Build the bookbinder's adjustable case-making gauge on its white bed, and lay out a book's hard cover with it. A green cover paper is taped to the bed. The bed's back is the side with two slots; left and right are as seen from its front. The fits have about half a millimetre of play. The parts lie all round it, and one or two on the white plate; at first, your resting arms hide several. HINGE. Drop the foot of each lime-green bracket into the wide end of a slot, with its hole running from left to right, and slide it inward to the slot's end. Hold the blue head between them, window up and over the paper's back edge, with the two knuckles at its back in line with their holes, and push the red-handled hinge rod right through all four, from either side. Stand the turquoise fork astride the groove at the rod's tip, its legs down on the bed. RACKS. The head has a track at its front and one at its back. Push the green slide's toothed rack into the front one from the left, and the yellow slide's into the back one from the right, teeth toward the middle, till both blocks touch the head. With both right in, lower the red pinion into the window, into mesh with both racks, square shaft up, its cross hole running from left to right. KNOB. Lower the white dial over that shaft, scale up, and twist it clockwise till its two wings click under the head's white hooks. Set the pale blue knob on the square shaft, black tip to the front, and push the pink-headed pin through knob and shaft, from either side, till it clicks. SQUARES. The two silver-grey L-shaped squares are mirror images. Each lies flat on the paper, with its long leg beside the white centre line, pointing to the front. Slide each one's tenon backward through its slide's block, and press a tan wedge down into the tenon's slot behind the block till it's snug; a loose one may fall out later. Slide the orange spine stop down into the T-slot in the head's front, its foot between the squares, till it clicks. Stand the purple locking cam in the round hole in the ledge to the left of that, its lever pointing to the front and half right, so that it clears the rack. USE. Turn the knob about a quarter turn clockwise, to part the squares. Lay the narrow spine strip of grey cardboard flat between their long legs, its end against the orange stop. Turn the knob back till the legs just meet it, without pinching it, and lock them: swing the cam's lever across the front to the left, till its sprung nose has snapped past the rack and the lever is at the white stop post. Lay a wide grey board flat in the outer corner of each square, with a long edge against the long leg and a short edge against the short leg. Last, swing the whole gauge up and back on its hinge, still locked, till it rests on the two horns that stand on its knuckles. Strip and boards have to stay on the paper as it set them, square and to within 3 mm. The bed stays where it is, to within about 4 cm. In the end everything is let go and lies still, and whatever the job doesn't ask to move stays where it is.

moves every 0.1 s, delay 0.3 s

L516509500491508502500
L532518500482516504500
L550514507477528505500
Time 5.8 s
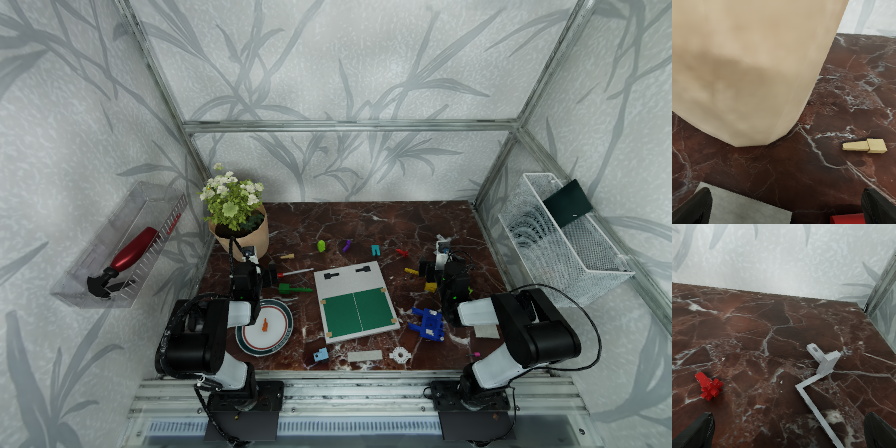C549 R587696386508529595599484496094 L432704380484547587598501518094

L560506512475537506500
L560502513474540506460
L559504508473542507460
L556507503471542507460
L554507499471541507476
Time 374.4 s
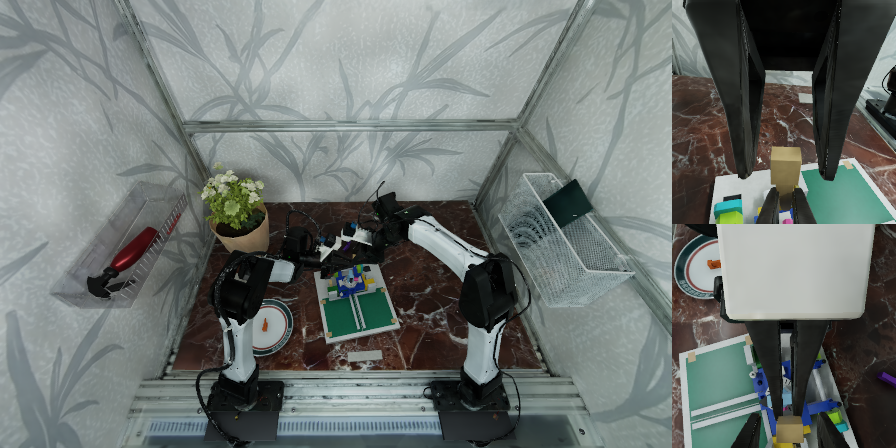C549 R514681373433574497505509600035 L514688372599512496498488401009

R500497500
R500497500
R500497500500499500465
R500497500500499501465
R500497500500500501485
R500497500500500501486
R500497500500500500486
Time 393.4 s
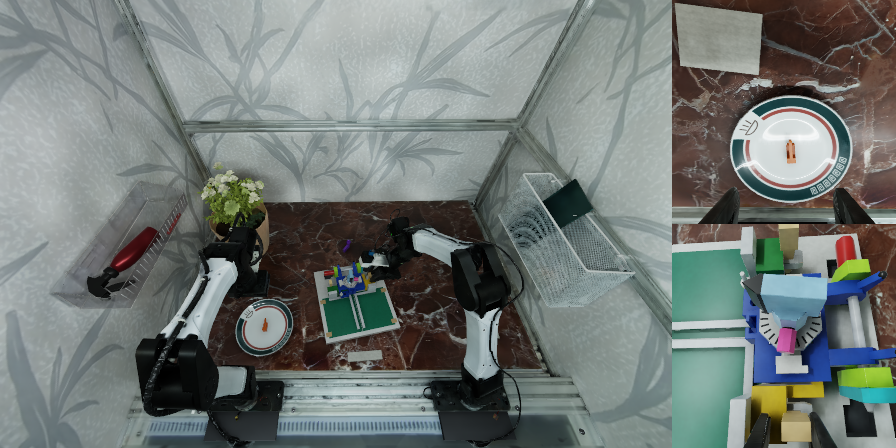C549 R529710372436576485480503598024 L441688345499599514600501502059

R498495501
R498495502
R499496502
R499496502
R499496502
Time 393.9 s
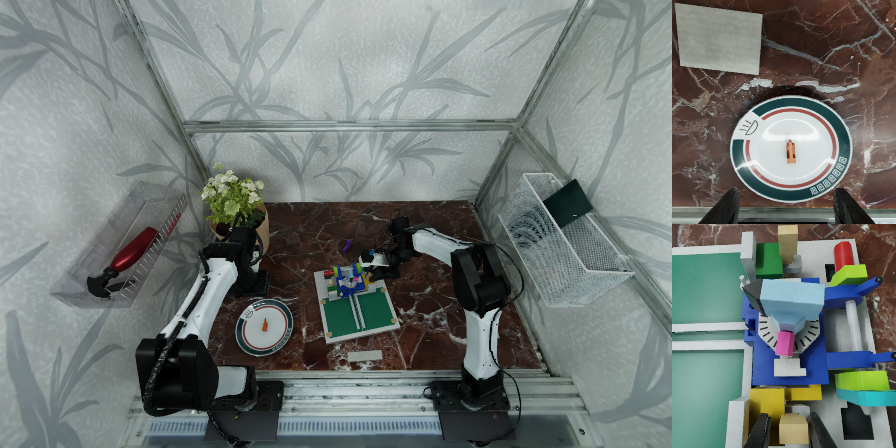C549 R528709372435575485480502598024 L441688345499599514600501502059

R500497502
R500498501
hold
hold
hold
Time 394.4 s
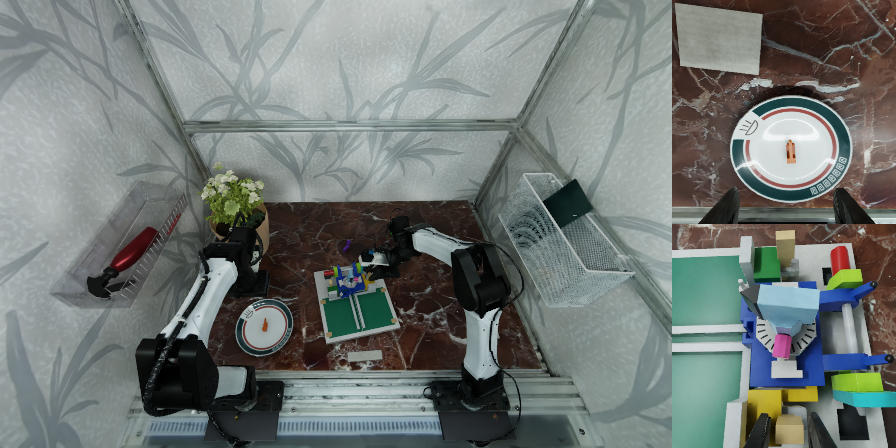C549 R528709372435574485480502598024 L441688345499599514600501502059

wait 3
R503497498499500499500 L501508498503498500500
R505494496498500498500 L503515497507496500500
R508488497 L506528488510495500500
R511484498498501498500 L508534485513494501500
R517480502497506496500 L508538488511496501500
R522477504496512494500 L506538496509497501500
R536478499493526490500 L502528504506498501466
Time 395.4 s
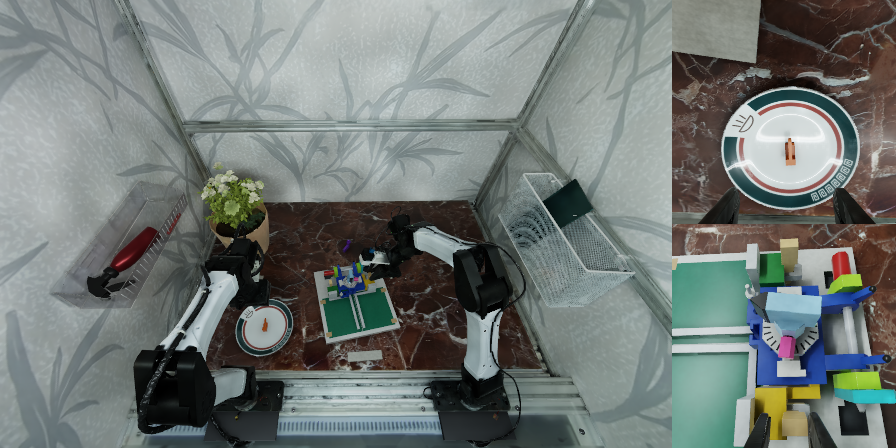C549 R529706372435575484480503598024 L441696340499599516600501505059

R550481494491539486500 L501520506503499501466
R558490484488546484500 L500507508503499501480
R558499483487548483500 L500503506
R554507483486548482536 L500502504
R552512483485548482536 L500502502
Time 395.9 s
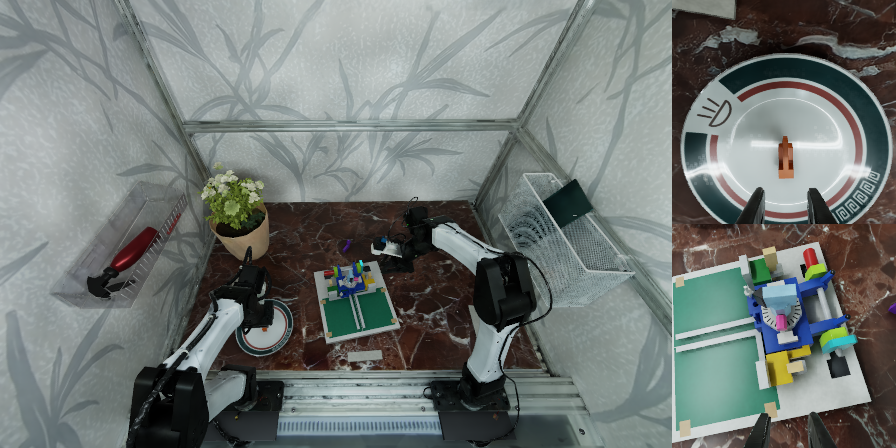C549 R542693369439579499510509599024 L443710334498598520600501506026

R552512482485549482520 L500500503
R554510480485549482500 L500500503
R555509478485549481500 L500500502
R555509476485549481500 L500500502
R556509473485547481500 L500500502
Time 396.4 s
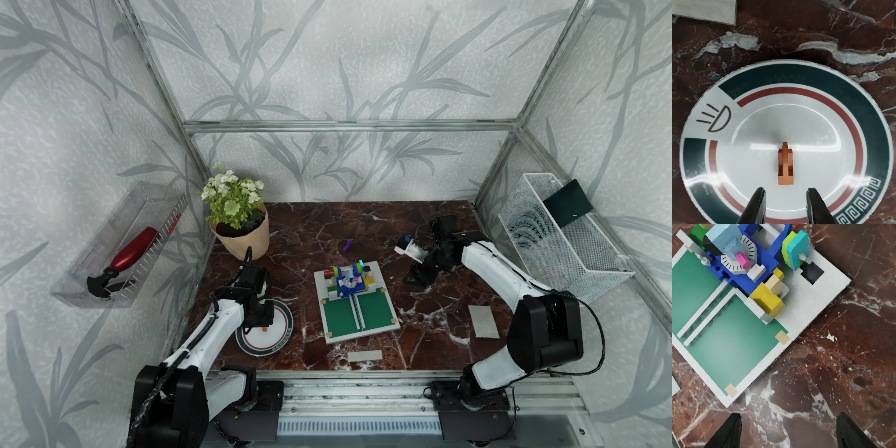C549 R560690361457589516563516576059 L443710334498598520600501507025

R557508471485547481500
R557506472486543482500
R556505473488539484500
R548504480491529487500
R539504486494521490500
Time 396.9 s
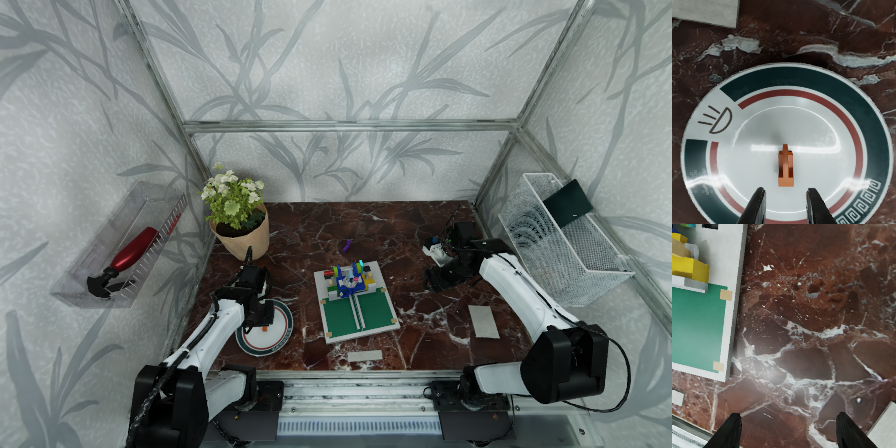C549 R578687352483597520595510530059 L443710334497598521600502507025

R525505492496512492500
R516506496497507494500
R510506498498504495500
R509507499498503495500
R509506500498502495500
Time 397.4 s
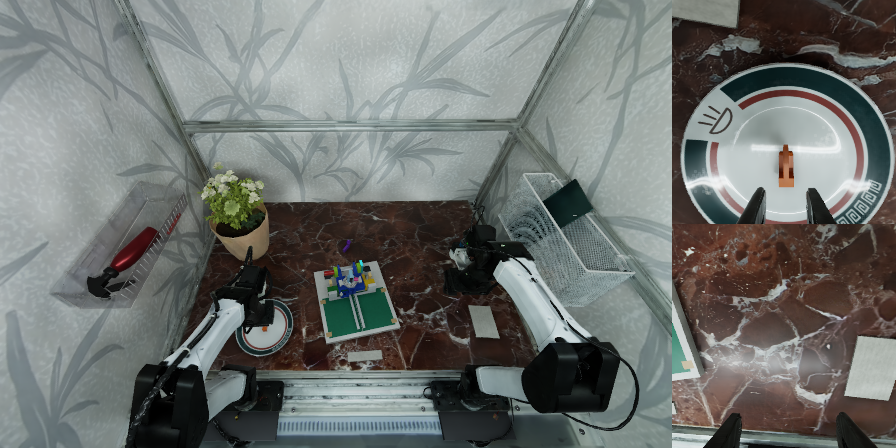C549 R589686347494599516600505504059 L443710334496598521600502507025

R509507500498502495500
R508506500498502496500
R505506500498501497500
R503506500
R501505500
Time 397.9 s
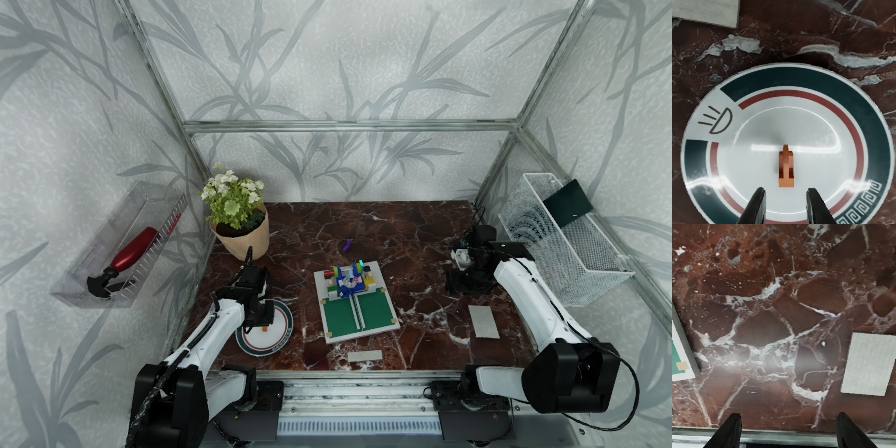C549 R591686347497599516600503503059 L443710334496598521600502507025

R500503501
R499501502
R499500502
hold
hold
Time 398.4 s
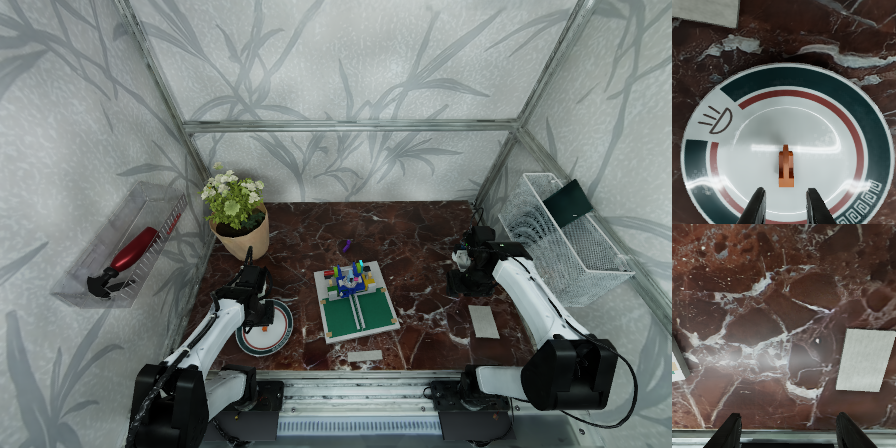C549 R592688346499599514600500502059 L443710334496598521600502507025

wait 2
L501504506501500499500
L501508511503500499500
L500515512504500499500
L500520511504500499500
L500522506502500499500
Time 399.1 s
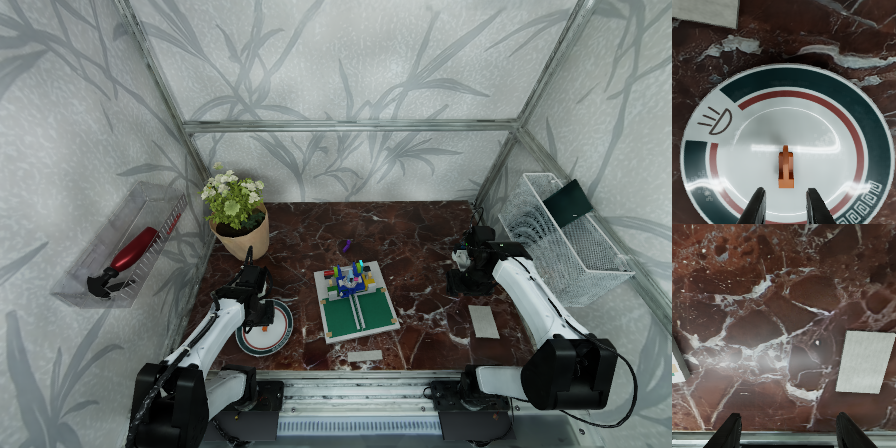C549 R592688347499599514600500502059 L443711335497598521600502507025

L500520505501500500500
L499515502500500500500
L499512499499500500500
L499508498
L499506498
